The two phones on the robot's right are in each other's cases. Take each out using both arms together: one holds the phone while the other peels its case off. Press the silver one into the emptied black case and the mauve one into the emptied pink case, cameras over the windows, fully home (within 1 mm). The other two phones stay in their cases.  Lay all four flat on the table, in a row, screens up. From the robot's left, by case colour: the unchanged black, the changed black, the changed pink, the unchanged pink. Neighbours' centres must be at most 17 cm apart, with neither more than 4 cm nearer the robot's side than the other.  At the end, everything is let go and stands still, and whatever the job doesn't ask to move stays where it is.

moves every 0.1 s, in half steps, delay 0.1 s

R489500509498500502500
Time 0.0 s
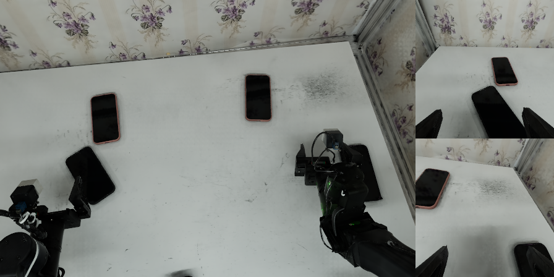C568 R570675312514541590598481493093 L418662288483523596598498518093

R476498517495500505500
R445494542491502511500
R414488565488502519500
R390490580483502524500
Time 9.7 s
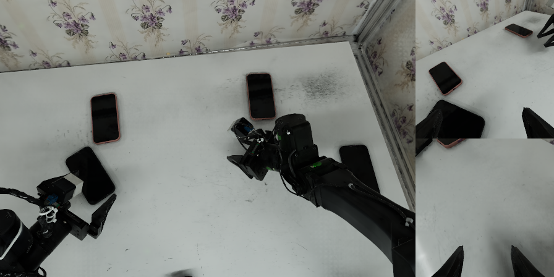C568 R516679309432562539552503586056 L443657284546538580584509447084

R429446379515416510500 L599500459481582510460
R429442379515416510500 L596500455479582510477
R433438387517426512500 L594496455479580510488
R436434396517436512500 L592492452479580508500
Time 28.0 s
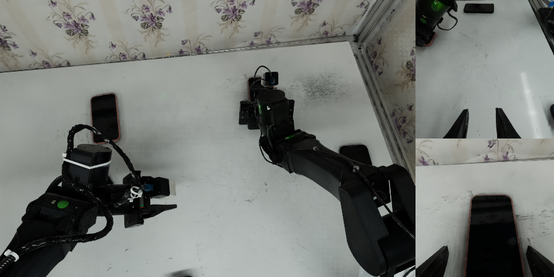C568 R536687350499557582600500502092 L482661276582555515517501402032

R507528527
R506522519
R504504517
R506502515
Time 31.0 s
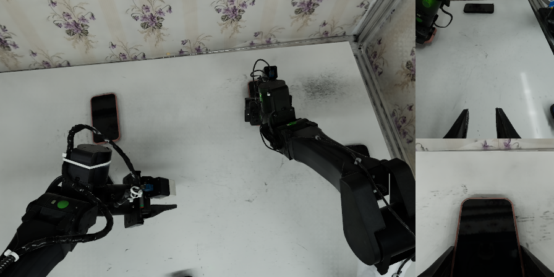C568 R538688351500566575600496504075 L482661276582555515517501402032

R476384495523482509490
R463400468523464509490
R452414444523448507490
R440420429523436507490
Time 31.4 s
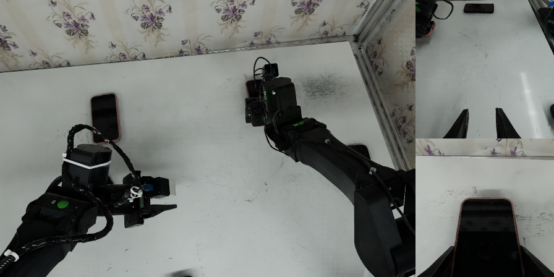C568 R536683346492567574599497514075 L482661276582555515517501402032

R430416429527428509490
R423408433531424514490
R419406432532420516490
R418410428530418516490
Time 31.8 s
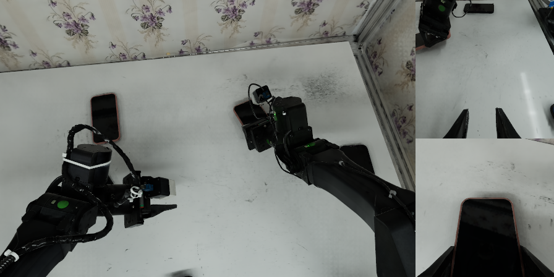C568 R530684330468569565590500544075 L482661276582555515517501402032

R418416422530418516490
R419422416529418513490
R424430407525418513490
R423436400521416512490
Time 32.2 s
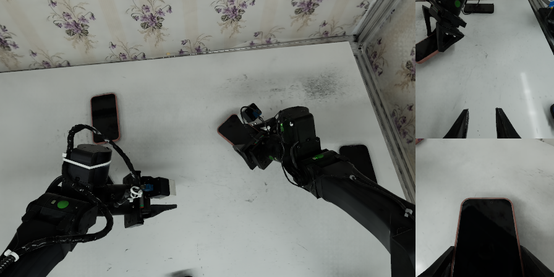C568 R523680318444566550568502573075 L482661276582555515517501402032

R420442392519414512490
R421448386517412512490
R425448385516414514490
R427444387516416516490 L498498500
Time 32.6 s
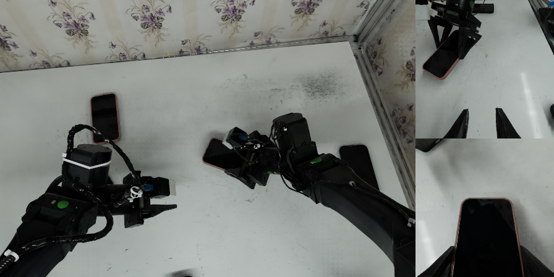C568 R514680303428565526536503593075 L482661276582555515517501402032

R428438391516420518490 L494496499
R431438399516432518490 L474484497
R439446404512446518490 L457470493
R451452422510464517490 L455460493
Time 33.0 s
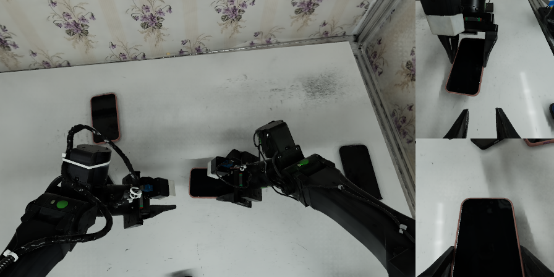C568 R506679288423564500502502600075 L480661276582555515518500402032

R461450439510478517490 L464454494
R473450459508486517490 L505474495500506498500
R479452475508492517490 L533498496498506498500
R481454488508494517490 L542514499
